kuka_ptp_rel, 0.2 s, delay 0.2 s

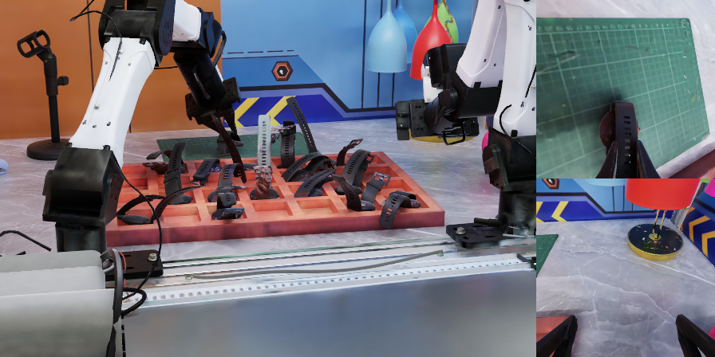R joints 4 89 19 46 11 3, 374 -317 82, 91 -15 -40, -14 -99 4, 96. L joints -25 142 121 -38 14 -19, 527 22 53, 35 -42 -84, -24 -91 35, 19. Camera -1071 299 471, 93 -21 -30, -22 -98 0

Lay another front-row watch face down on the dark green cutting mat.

L: PTP_REL {A1 -0.02, A2 -0.03, A3 -0.05, A4 0.08, A5 -0.02, A6 -0.02}
L: GRIP(13.5)
